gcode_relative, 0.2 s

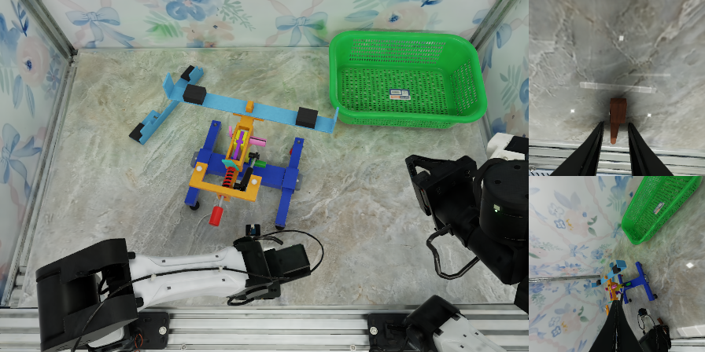R 218 -207 372, 82 27 -51, -35 -46 -81, 0. L 92 27 13, 2 -1 -100, 4 -100 1, 33. Camera -2 0 844, 39 1 -92, 0 -100 -1

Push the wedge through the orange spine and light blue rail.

T2 G91 G1 X-0.5 Y-0.1 Z0.5 A0.0 B0.0 C0.0 S32.6
